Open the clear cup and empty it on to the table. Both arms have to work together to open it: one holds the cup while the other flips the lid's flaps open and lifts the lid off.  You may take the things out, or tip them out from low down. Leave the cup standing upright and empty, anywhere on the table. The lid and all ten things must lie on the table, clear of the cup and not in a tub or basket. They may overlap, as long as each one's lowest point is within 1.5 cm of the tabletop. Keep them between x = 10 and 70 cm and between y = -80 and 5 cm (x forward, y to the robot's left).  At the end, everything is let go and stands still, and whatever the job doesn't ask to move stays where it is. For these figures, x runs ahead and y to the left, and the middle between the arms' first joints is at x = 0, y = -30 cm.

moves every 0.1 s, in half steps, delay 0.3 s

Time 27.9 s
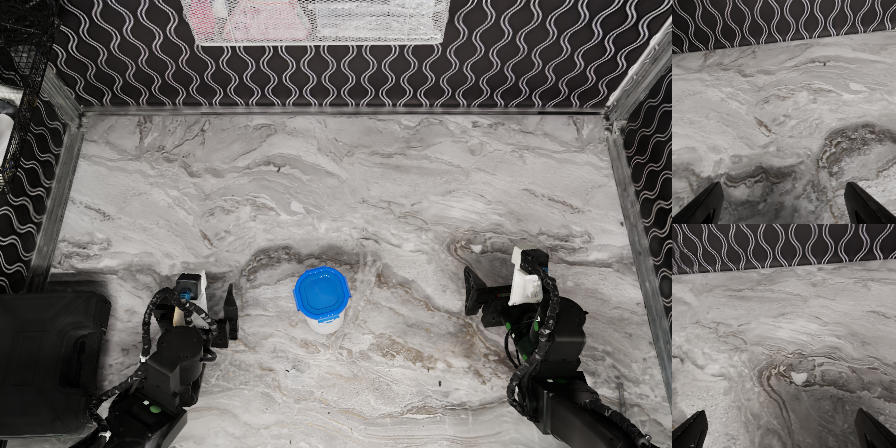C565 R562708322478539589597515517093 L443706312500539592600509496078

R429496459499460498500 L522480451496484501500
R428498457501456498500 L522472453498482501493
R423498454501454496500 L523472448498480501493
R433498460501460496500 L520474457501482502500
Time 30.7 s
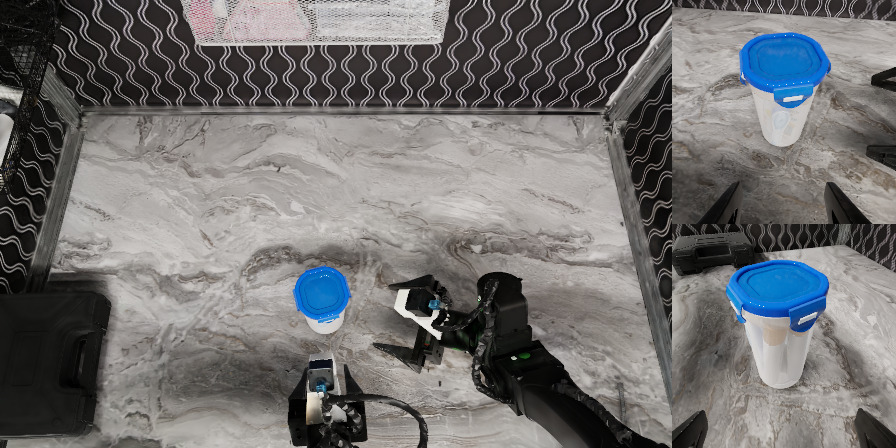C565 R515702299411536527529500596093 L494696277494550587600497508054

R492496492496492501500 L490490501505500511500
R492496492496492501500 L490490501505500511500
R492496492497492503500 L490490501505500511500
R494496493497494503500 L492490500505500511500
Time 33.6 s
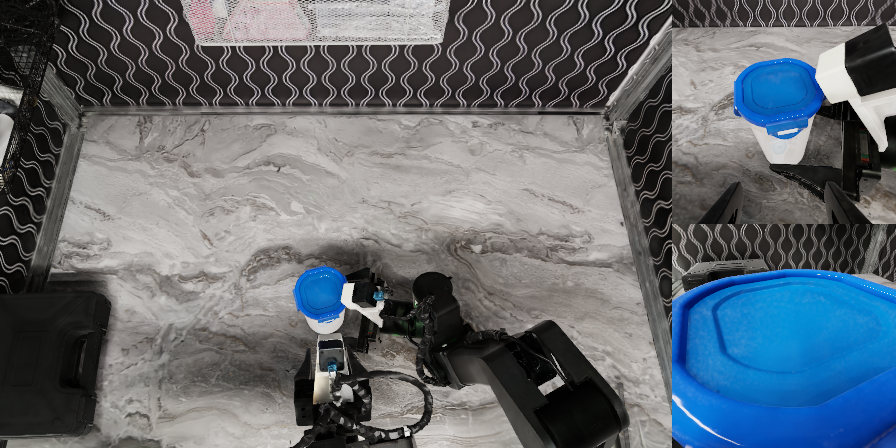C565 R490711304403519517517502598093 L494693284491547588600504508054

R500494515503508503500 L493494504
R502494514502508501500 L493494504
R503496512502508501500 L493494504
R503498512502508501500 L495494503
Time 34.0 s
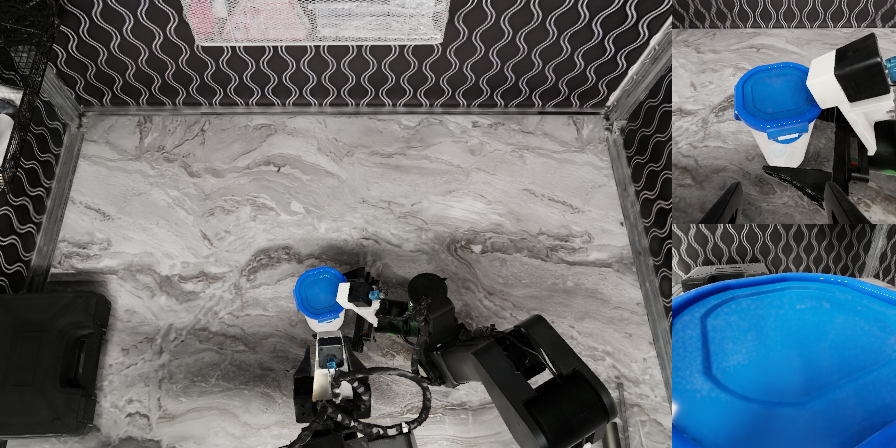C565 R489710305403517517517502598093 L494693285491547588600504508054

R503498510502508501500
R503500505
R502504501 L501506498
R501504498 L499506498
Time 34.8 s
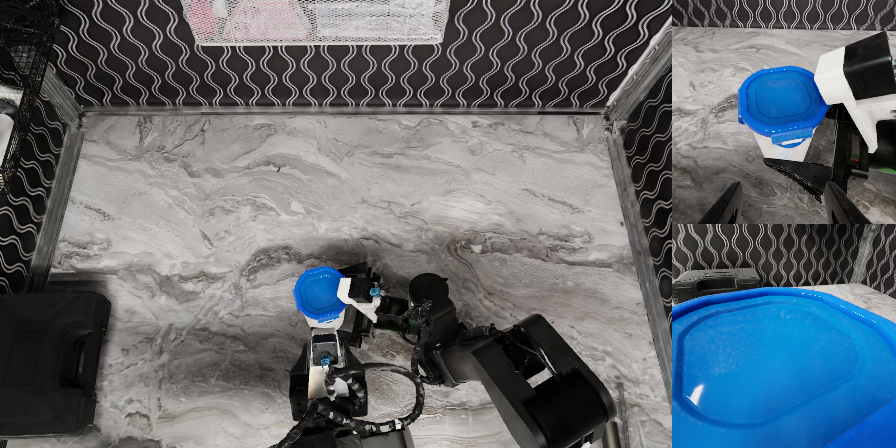C565 R489709307404515521522500598093 L493692285492547588600502508054

hold
hold
hold
R500500500500498500460
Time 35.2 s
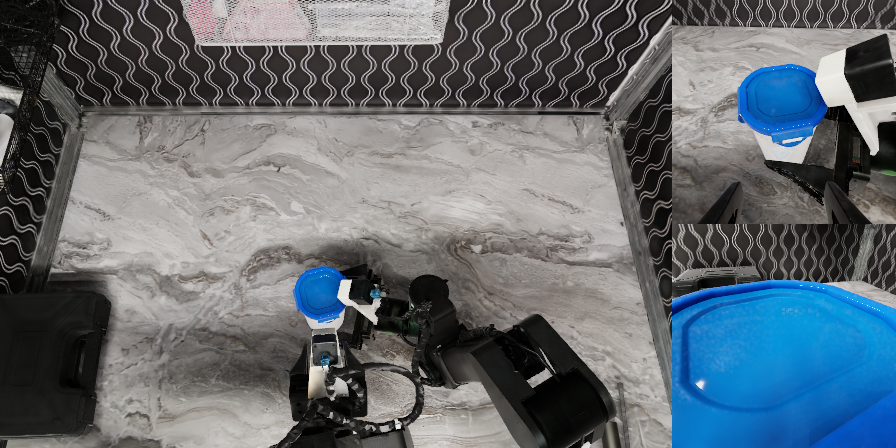C565 R489710307404516521522501598093 L493692285492548588600502508054

R500500500500498500460
R500500500500500500460
R500500500500500500460
R500500500500500500460
R492482494500506500490 L491504496502500499500
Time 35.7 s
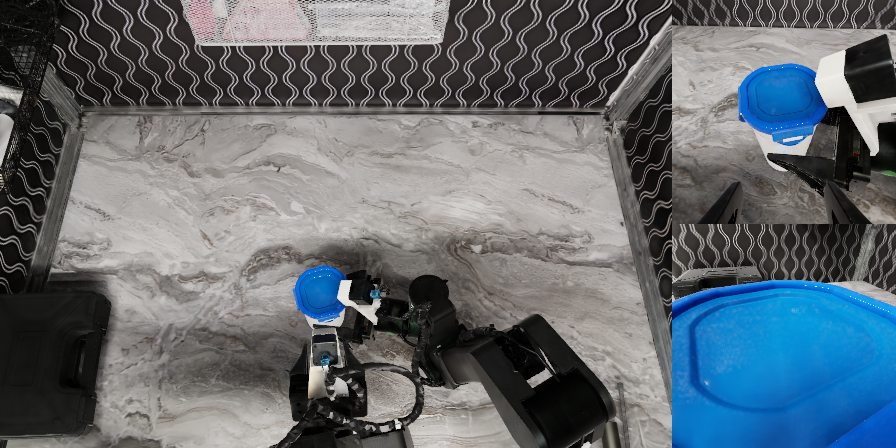C565 R489710306403516521521501598075 L493692285492548588600502508054

R484466486500514500490 L483510490504500501500
R467466472500520500490 L467512484506500500500
R457468464501522502490 L460510482508500498500
R460484476503524503490 L464504489512500497500
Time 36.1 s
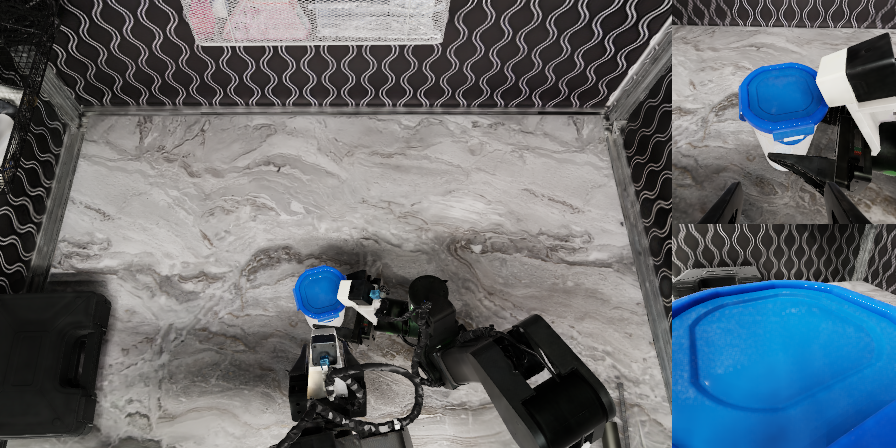C565 R488710306404517523524501597075 L491694285491548587600503508054

R475496492503526505490 L477500498513500494500
R489502505503526505490 L487498506513498494500
R497502511503520505490 L496494516510500497500
R501500510501514504490 L500492523508500498500
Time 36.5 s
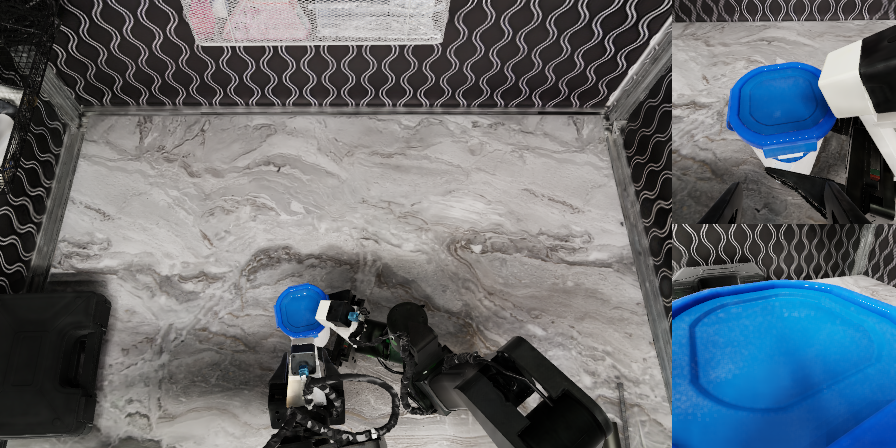C565 R481710298406519529530501595075 L484697283491547588600504509054

R503500510501510502490 L503492526506500498500
R505500509500508500490 L502492524
R505500509500508500490 L504492515
R505502509500506500490 L504494514
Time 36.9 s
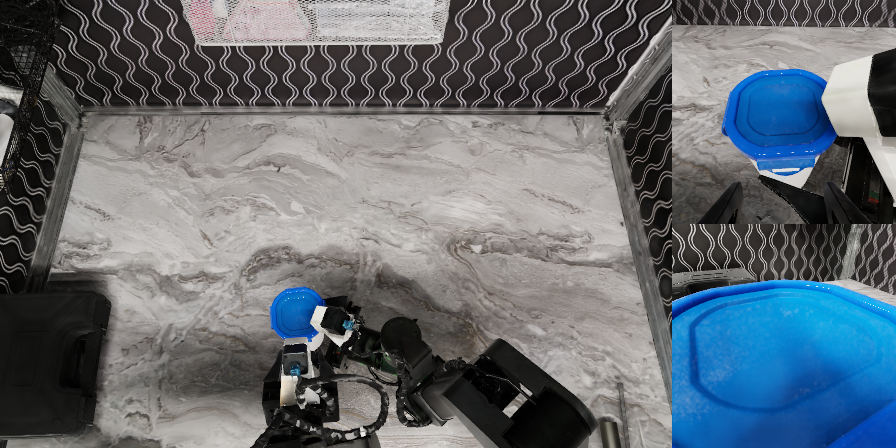C565 R480710298407516534535500594075 L483697285491545589600502509054

R504502507 L504494515
R504500507 L503496518
R503500505 L504498514
R503500503 L504498507
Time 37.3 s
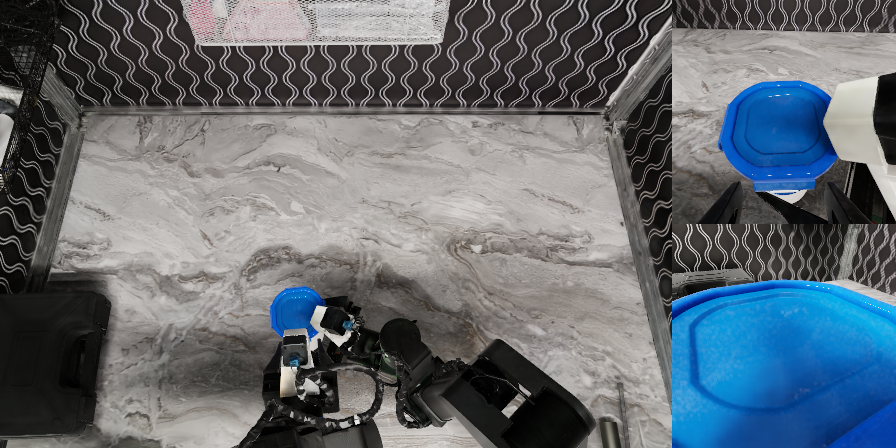C565 R480710298408516536536500593075 L483696287491544590600501509054

L505498503
L504498501
hold
hold
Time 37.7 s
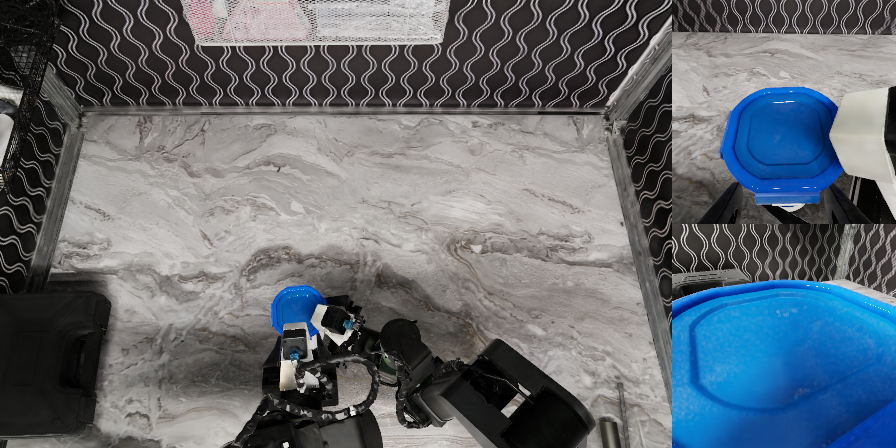C565 R480710299408516537537501593075 L483696289491543590600502509054

hold
hold
hold
L500500500500500500463
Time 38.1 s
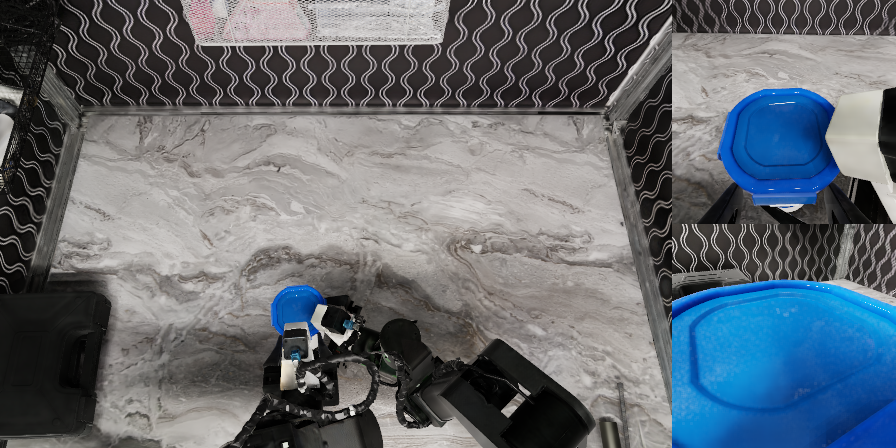C565 R480710299408516537537501593075 L483696289491543590600502509054

L500500500500500500463
R499502496 L502496501502500499480
R499502496 L502496501502500499485
R499502496 L502496501502500499485
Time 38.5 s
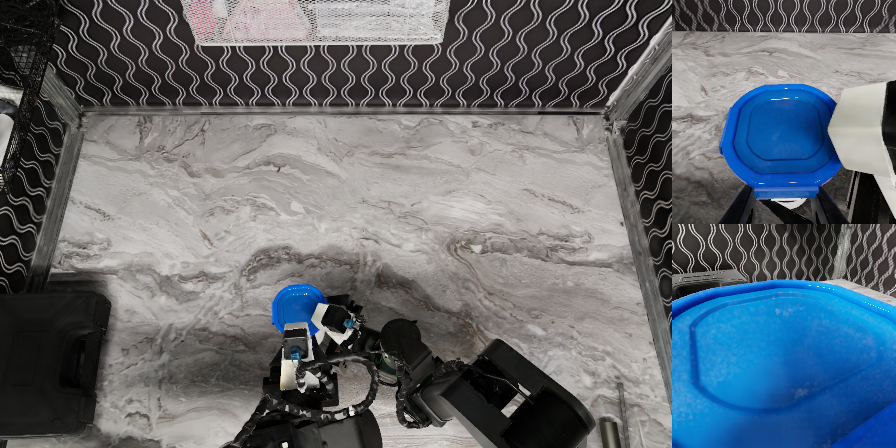C565 R481710300409516538539501592075 L483697289491544589600503508032

R499502496 L502496501502500499485
R497500495 L504496499485500498490
R497502495 L503498497470500496490
R499502496 L505498495454500492490
L504498491446500492490
R497502497 L501498487442500491490
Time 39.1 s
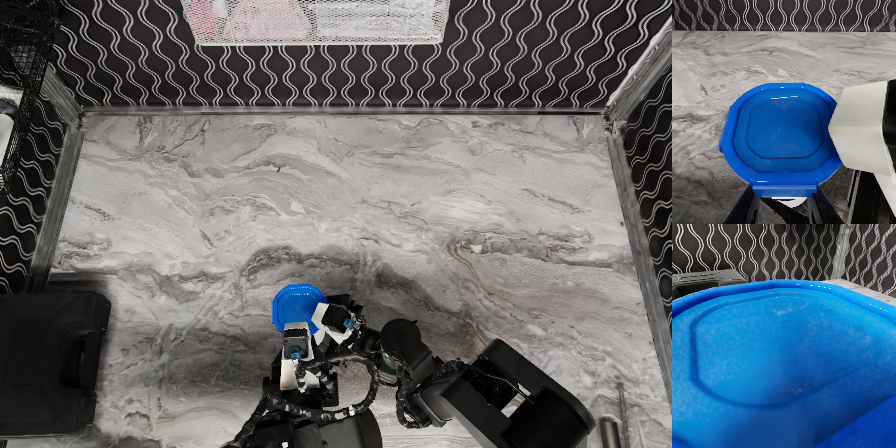C565 R481710300409516539539501592075 L483697289491548588600503508032

R497502495 L500498485440498491490
R497500495 L500498485442498491490
R497500495 L500498485442498491490
R497502497 L501500489461498494522
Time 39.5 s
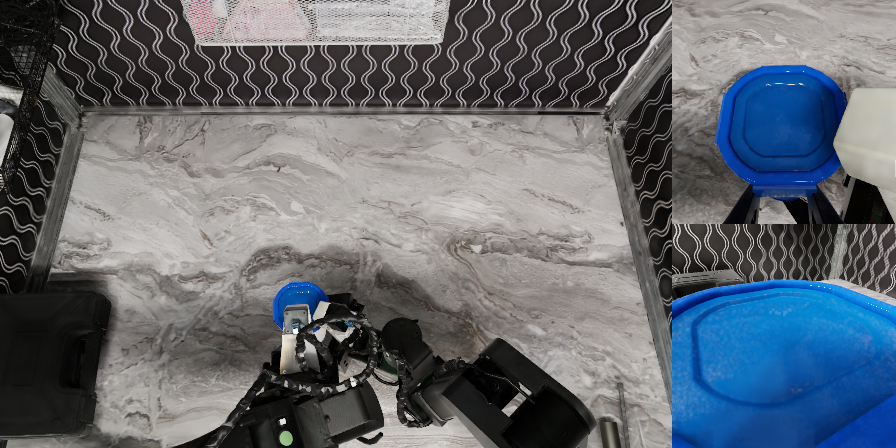C565 R481710300409516539540500592075 L483696288493570571600502507032

R499502496 L502500493477498498522
R499502496 L502504493489498499516
L501510489490500503500
L499512490490500503500
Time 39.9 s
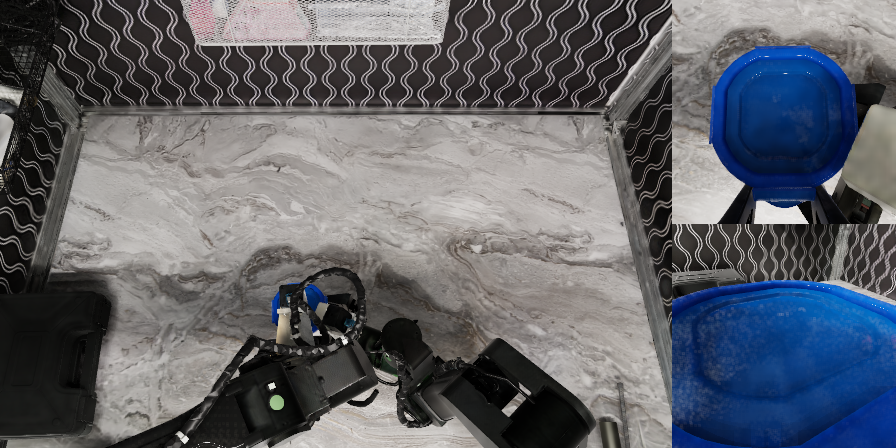C565 R481710300409516538539499592075 L484695288497583555600498509053

L499510490493498504500
L497492482502504506500
R500500500498498501490 L495474474512508507500
R500496500498484501490 L486466471521522507500
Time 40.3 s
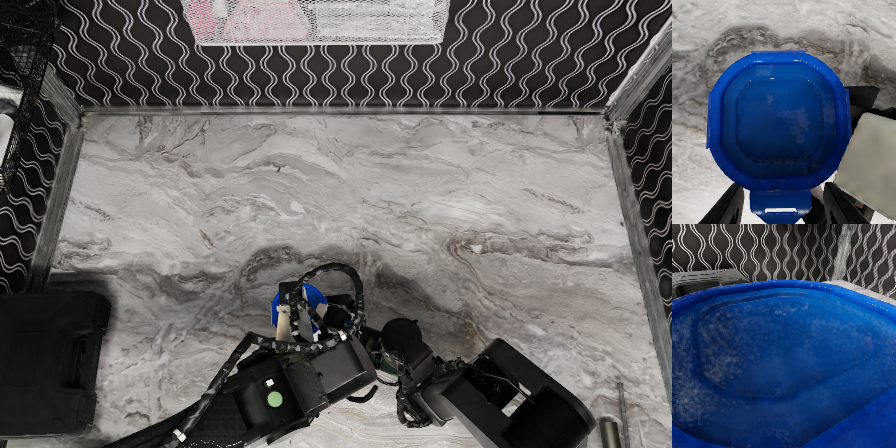C565 R481710300409516538538500592075 L484695287497585553600498508053

R500494500498470499490 L476458473530532502500
R498490499498460499490 L462464483533538499500
R498488501500456500490 L466470490535542499500
R498488499502454499490 L477482500536546496500
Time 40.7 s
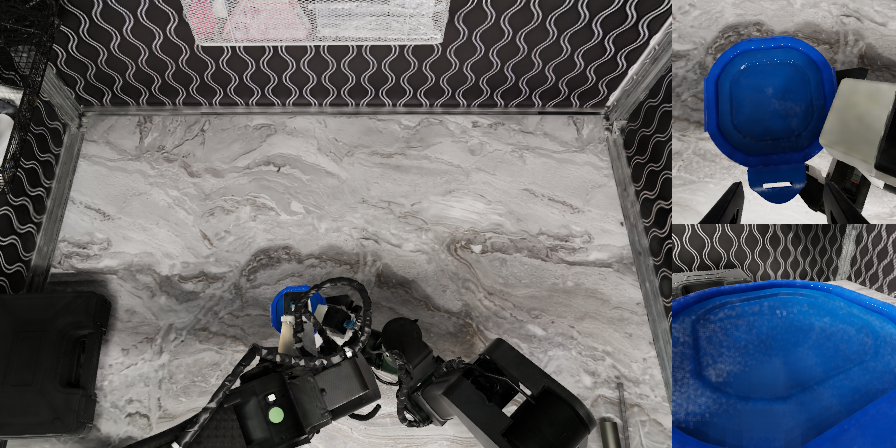C565 R481710299407516534534500594075 L484693283499583556600501502053

R497486497504454501490 L485490504536548496500
R495488495505454503490 L489496511537550492500
R497488495505454503490 L495496518536550488500
R497490495505454505490 L499498525535550484500
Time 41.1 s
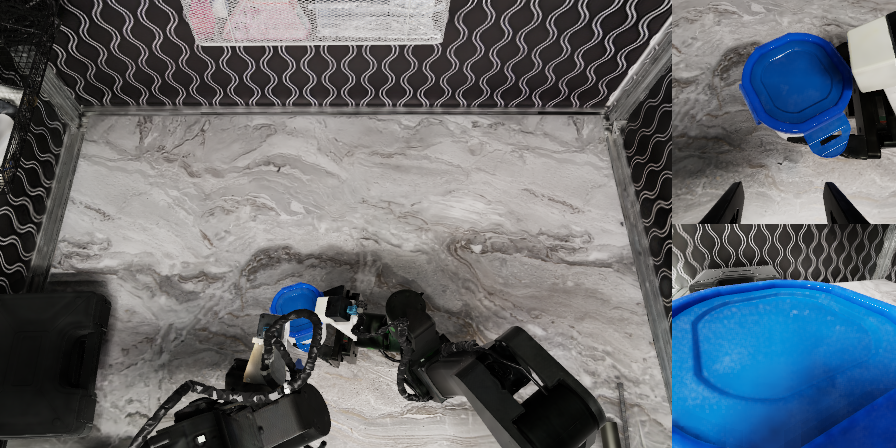C565 R481710299402518511512503599075 L475691279514574565598501478053

R499494496505456505490 L509498527533554483500
R501496498505456505490 L518498528532558481500
R501500498505458503490 L527496530534560478500
R503502497505466503490 L539490529535554476500
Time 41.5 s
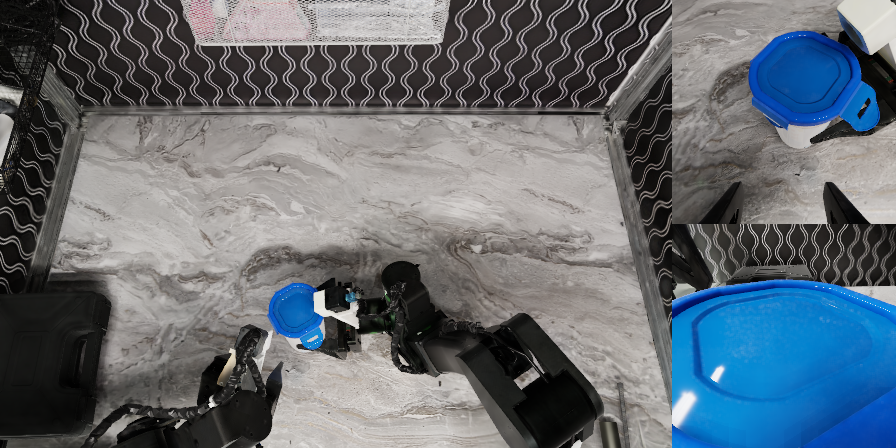C565 R480710298402517489490504599075 L469695281530565570591502459053

R505502497503476503490 L550484524534546474500
R508502498502484501490 L552472517531538475500
R508502500501490502490 L548466516525526479500
R507502502 L540464516521518484500
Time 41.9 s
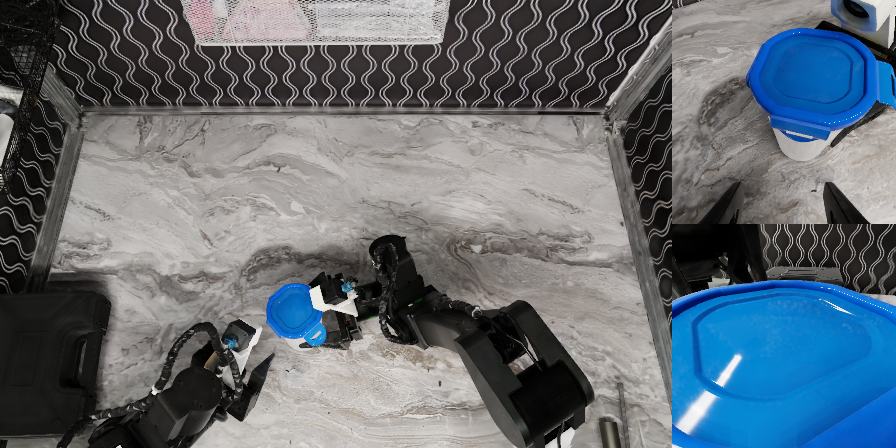C565 R479710298405516473473502596075 L467700286545558568583501445053

R505502503 L535470515517512487500
R504502507 L529476517513508488500
R502502508 L526476518513506488500
R502500508 L523472517513504488500
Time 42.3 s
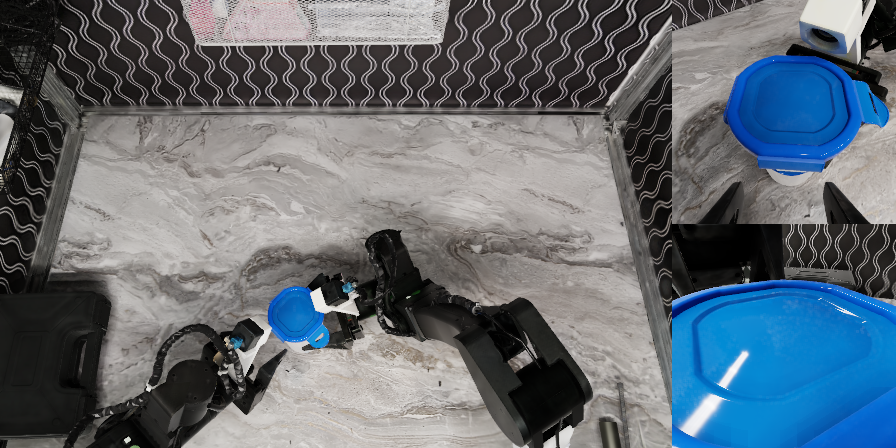C565 R480710297407515468468501595075 L472700288556551566576500435053

R502502506 L518470514514504490500
R502502508 L515468510512504491500
R502500506 L515468508512504491500
R502500506 L513470509512504491500
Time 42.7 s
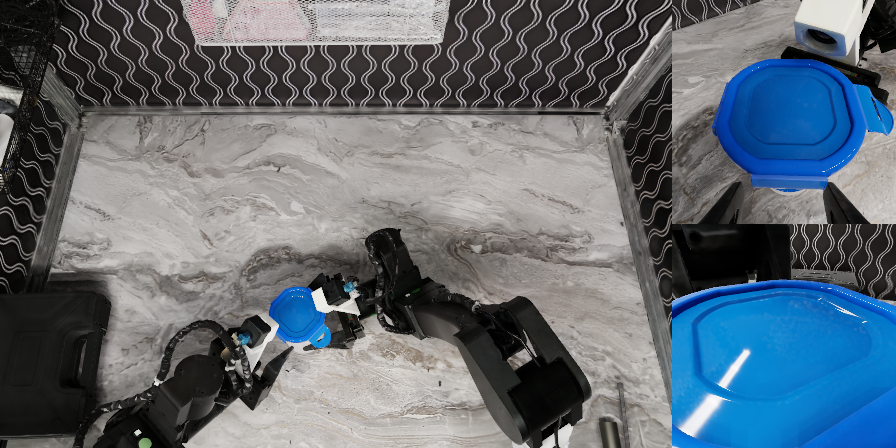C565 R480710297407515467467501594075 L474701290556550566576500435053

R500502506 L513470509512504491500
R500502506 L513470509512504491500
R500502506 L512474507510502491500
R499500504 L507482504507502494500
R499500504 L505490503
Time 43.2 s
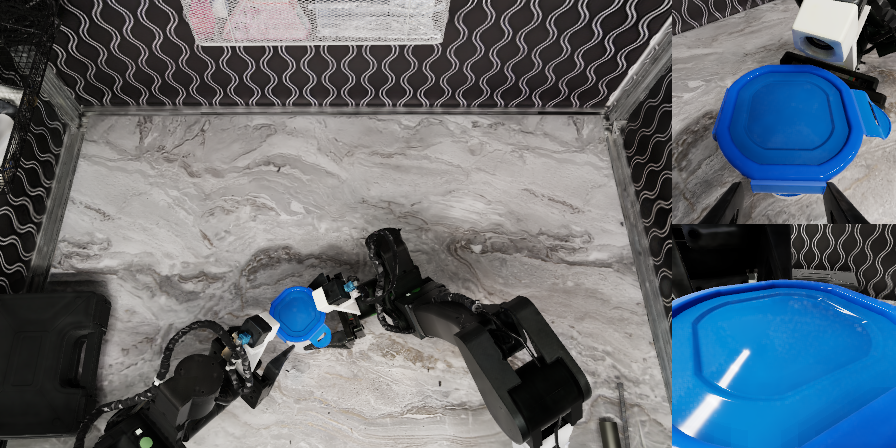C565 R480710297407515467467501594075 L475699290558548566575500434053

L502496499
hold
hold
hold
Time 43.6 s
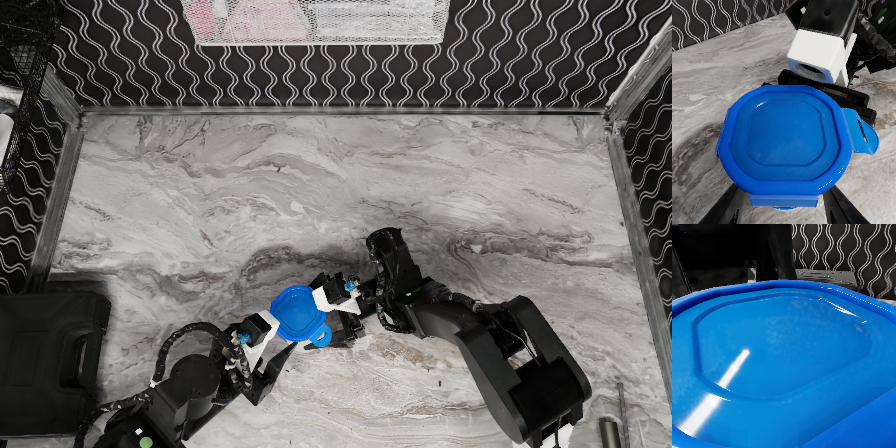C565 R480710297407515467467501594075 L476697291560544567575500433053

L500500500500500500464
L500500500500500500464
L500500500500500500480
R495500495 L501498498500500500485
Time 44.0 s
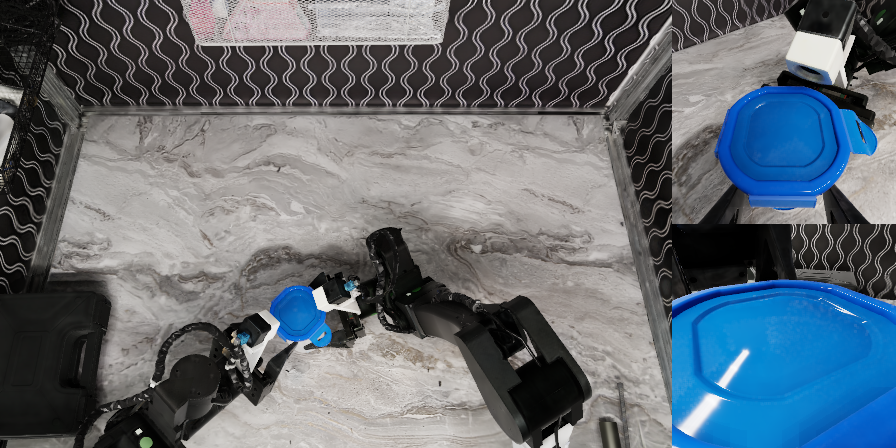C565 R480710297407515467467502594075 L476697291560544567575500433045

R495500497 L501500498500500500485
R498500499 L502498499500500500485
L498500499486500510490
L495502495475500521490
L494502493465500532490
L494502491460500536490
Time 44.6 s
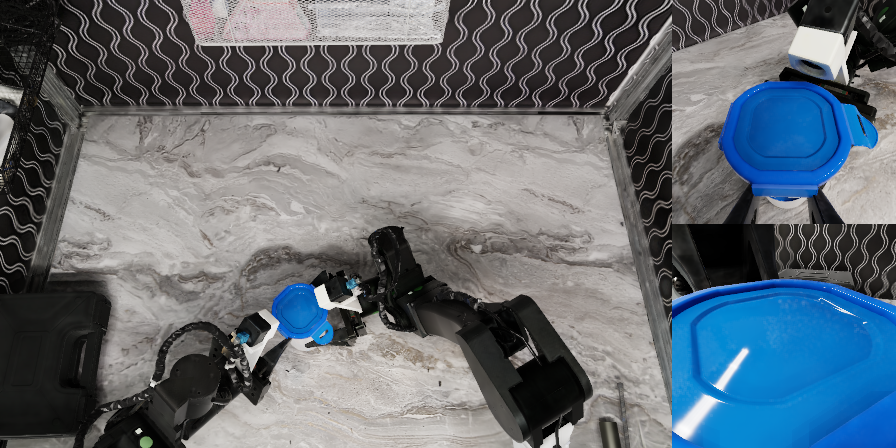C565 R481710298406515468468501595075 L475697291559545567575501434032

L493502489460500536490
L491504488459500538490
R499500496 L488506485459502538490
R498500494 L488506485459502538490
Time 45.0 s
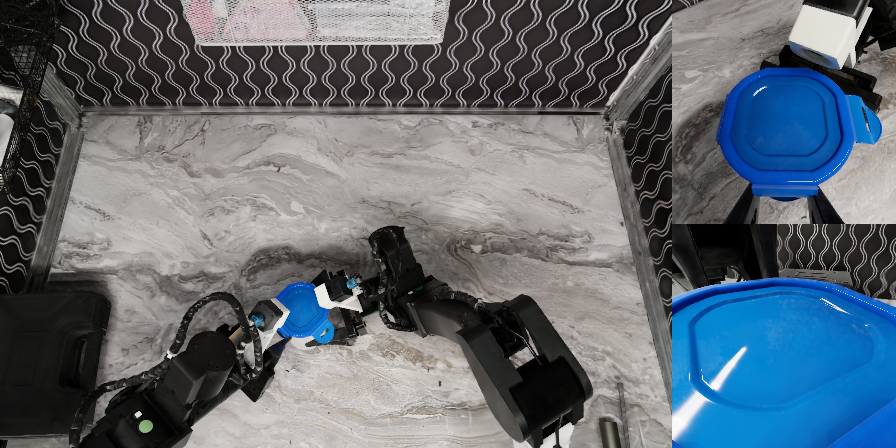C565 R481710299406515469468501595075 L475696291549567556575500434032

R498500494 L488508487472502526522
R499500496 L491508488483502515522
R499500496 L493510489494502508516
L488516487492500508500
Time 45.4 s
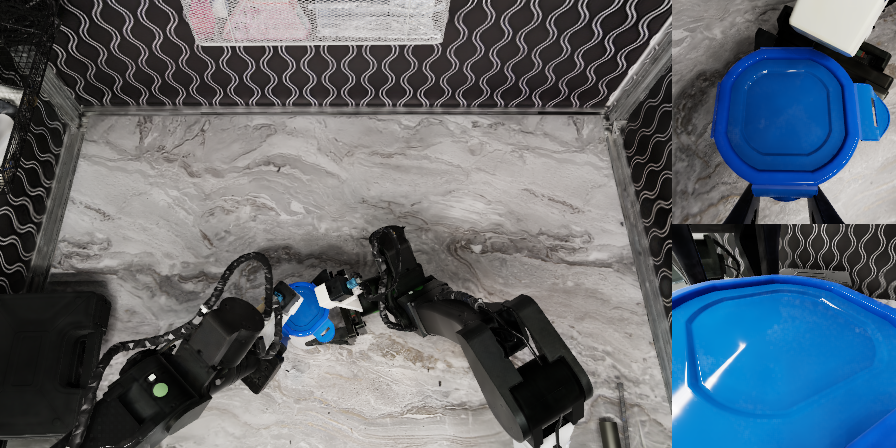C565 R481710299406515469468500595075 L474695290535584541575501434037

L489514489494500508500
L489514491494500508500
R501500498498500499519 L492512492495500505500
R501500498498500499519 L495510495
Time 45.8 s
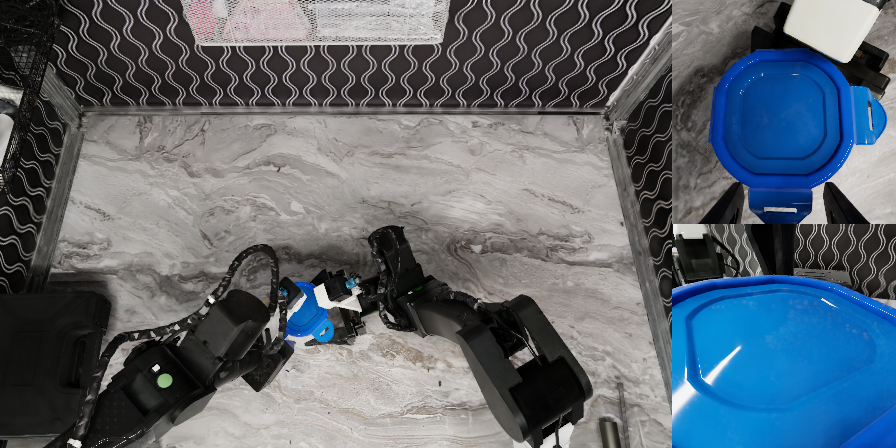C565 R480710299406515469469500595075 L474695289535584540575501433053

R501500498498500499517 L498506499
R501496498 L498504499
R502494499
R502492499
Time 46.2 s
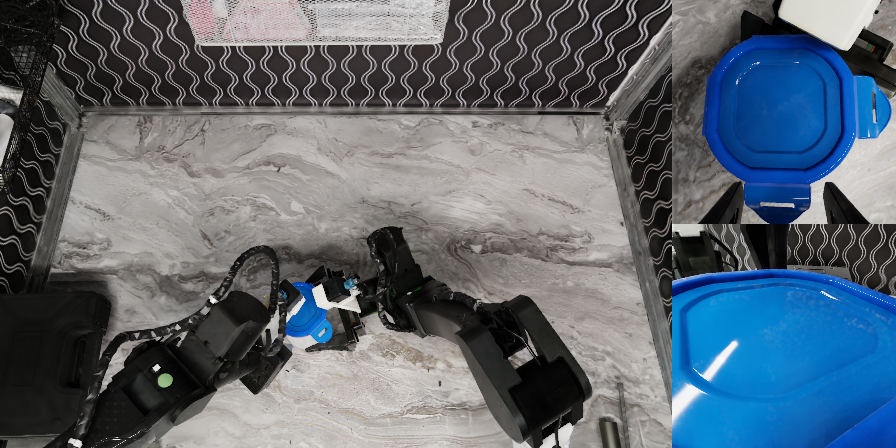C565 R480711298406517469469502595092 L474696289534586539574501433053

R526492505504506499500 L491482488
R551490513505514495500 L481462476501498498500
R562488508506526490500 L476452473505500495500
R567480511507540488500 L477444475508500490500
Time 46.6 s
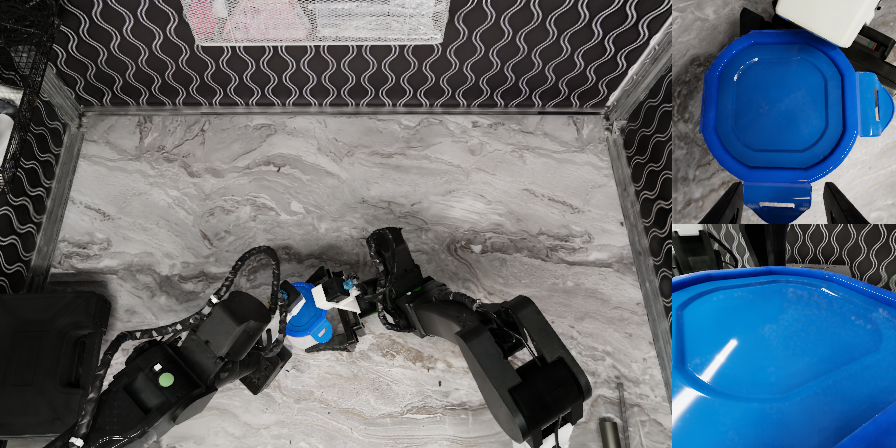C565 R480711298406517469469503595092 L473697288533586538574501433053

R548478501509546487500 L479454483509506489500
R532478502509550489500 L482468488509510489500
R515478508510554491500 L482480495509514489500
R503476510511558493500 L484488496511518489500
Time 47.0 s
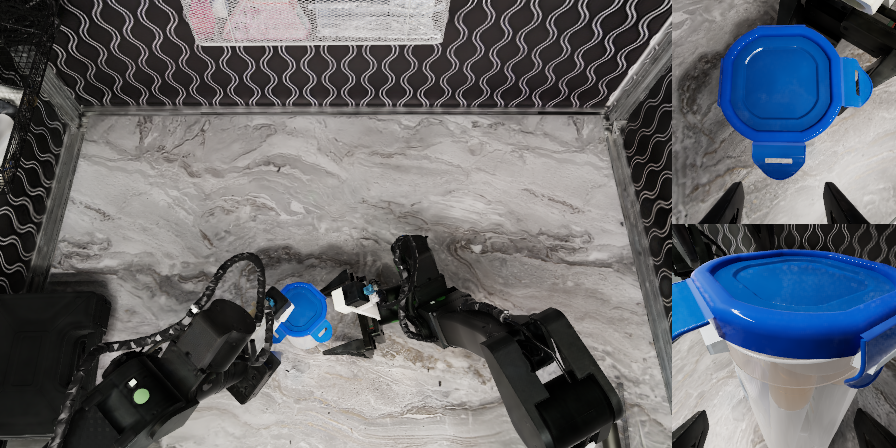C565 R491711296404524484484505599092 L470690284536584540574501433053

R494472508510558497500 L487496497513522486500
R493468512510562499500 L492496502514526484500
R495468518511564503500 L496494507517530479500
R495466520512566505500 L500490508518532476500
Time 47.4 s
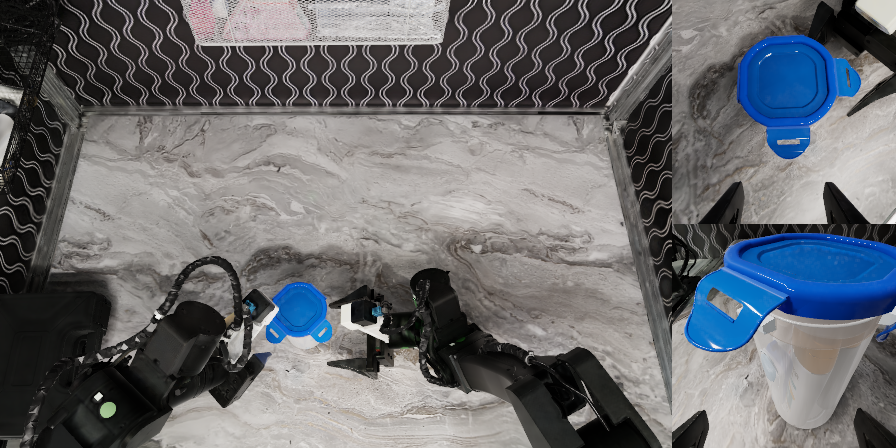C565 R493711292405532506508505600092 L466687284542581542570500429053

R498466521510568508500 L505490509518536476500
R499464521510568508500 L508488508520538474500
R500460525511570509500 L508488508519540472500
R502460524511570509500 L510490506519540472500
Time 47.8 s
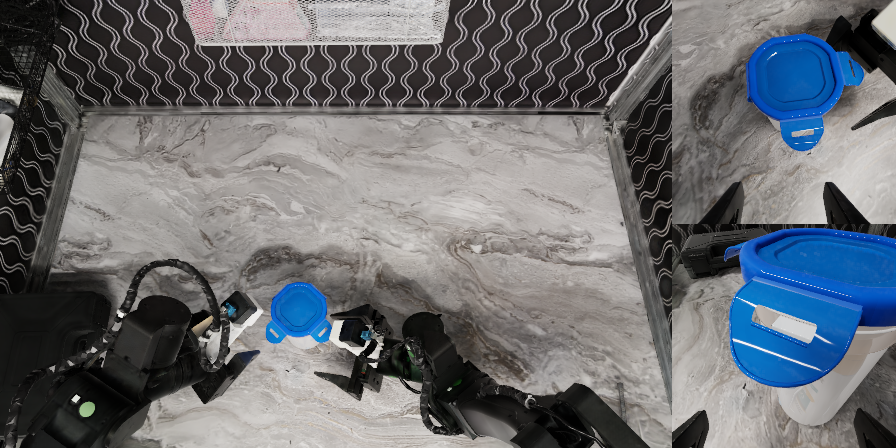C565 R491712289411535530533503595092 L463688286553575541563499422053

R507462525511572509500 L512492505517540472500
R511464524509572510500 L514496505515540473500
R511466526509574510500 L512500505515538473500
R509466527509574512500 L511500503514536474500
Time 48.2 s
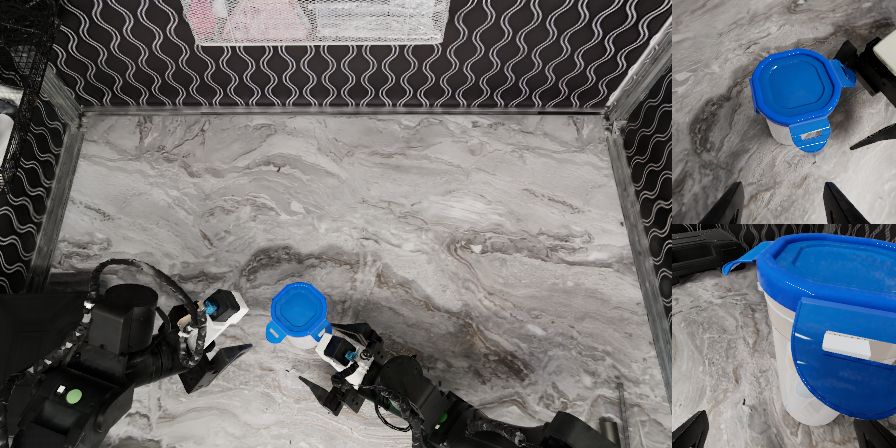C565 R487711286422536551555500584092 L461687289566565538551498414053

R505468528509574512500 L511500501514534475500
R505476526509574510500 L512502499512530476500
R509484525508574508500 L512502497511526478500
R510484522510572508500 L509504495509522481500
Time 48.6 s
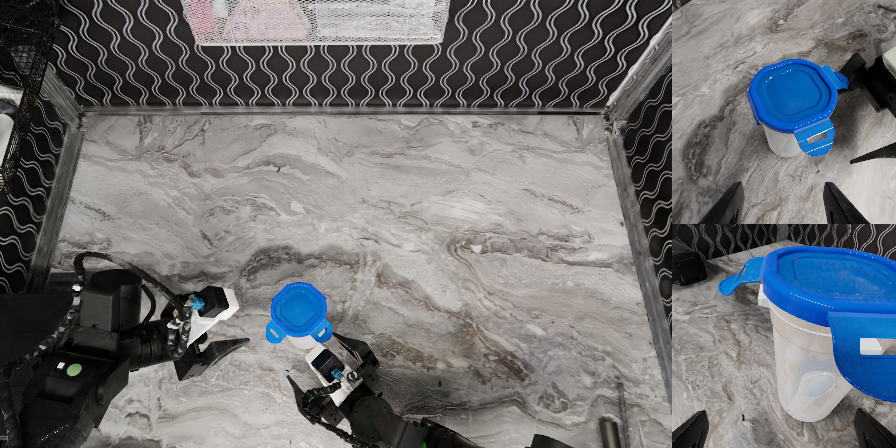C565 R485708285439533572576498565092 L461689292576557530539497408053

R511486526512572507500 L509504494507518486500
R510488528514570507500 L506506492505514488500
R509490541516568506500 L506506490504510491500
R513490546518564505500 L504508491502506491500
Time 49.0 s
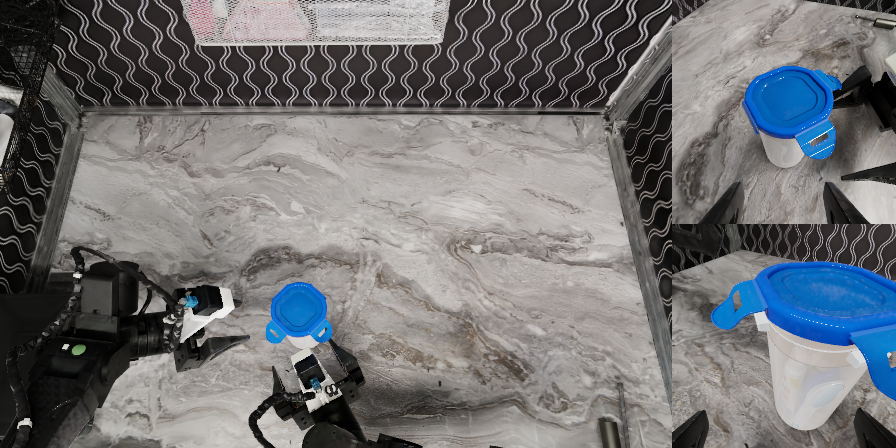C565 R482707286461529587591498541092 L461690293583551525530498405053

R519490538518550504500 L503506489500504492500
R524490535515538502500 L504506491498504492500
R523490533513528503500 L504502491498504494500
R518488535511522503500 L504502491498504494500
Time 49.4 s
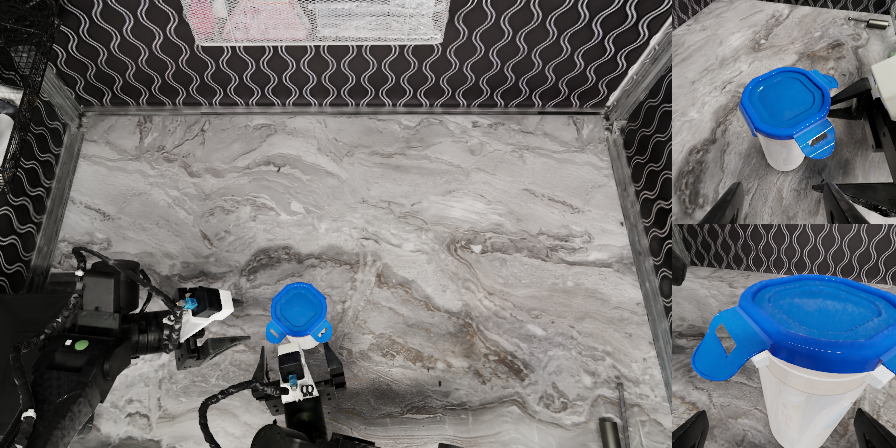C565 R479707291485524596599498516092 L462691293584549524528499404053

R513488534509520504500 L502502491498504494500
R508484531510518506500 L502502491498502494500
R505484528510516506500 L502504491498502494500
R506486529509516504500 L502504493
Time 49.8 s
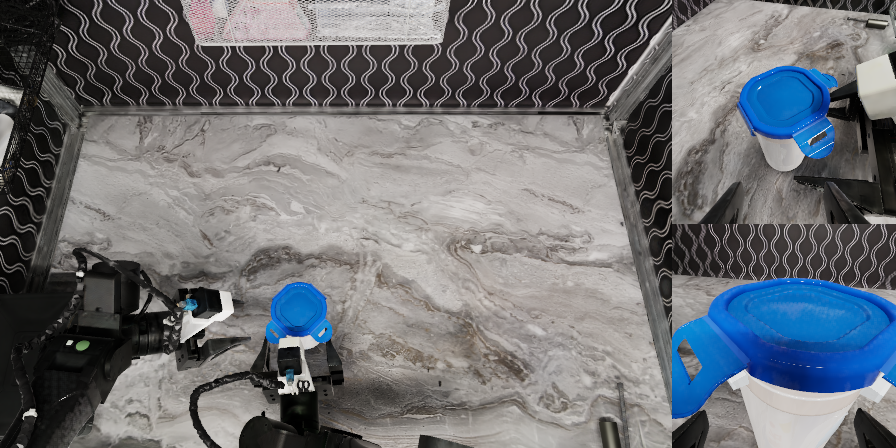C565 R481708294493521598600497508092 L462691293584548523527500404053

R507488527509514504500
R506486521509512504500
R506486515507510504500
R505486511507510504500
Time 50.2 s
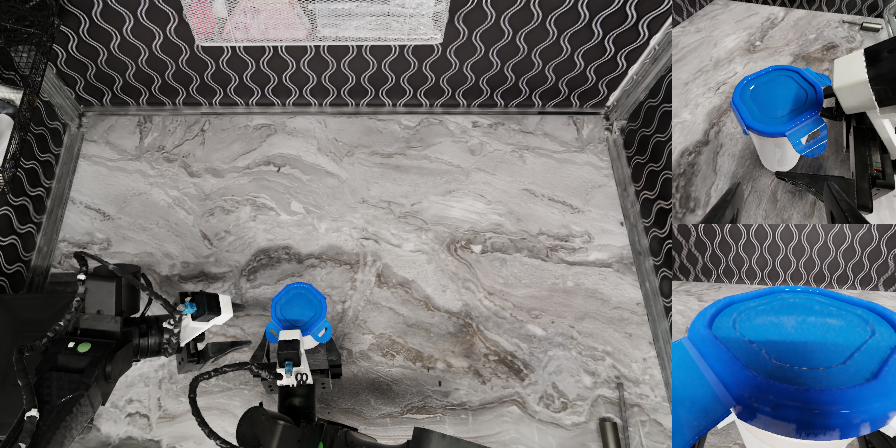C565 R481708297497519598600497504092 L462691292586547522526498403053

R507486511507510504500
R507486511507510504500
R506488509505508503500
R504492507502506501500
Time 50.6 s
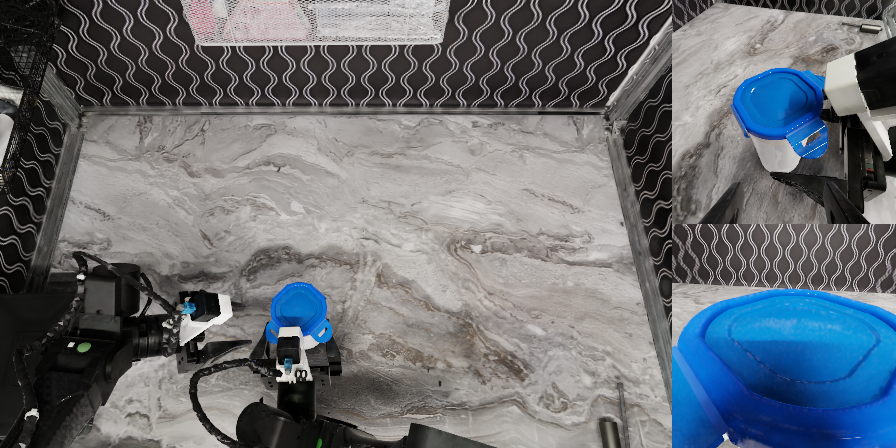C565 R481707298498518598600498503092 L462691292586546522526499403053

R503496503
hold
R501504498
R499504498
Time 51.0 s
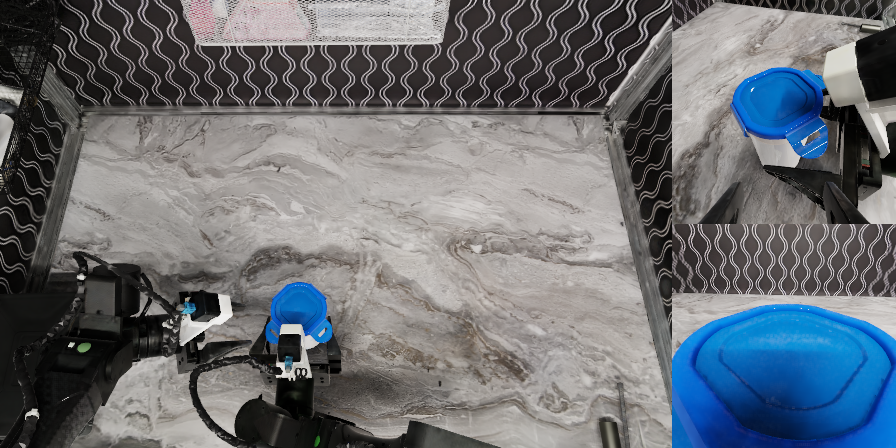C565 R481706299501515599600499499092 L462691292586546522526498403053

R499504498
R499504498
hold
hold
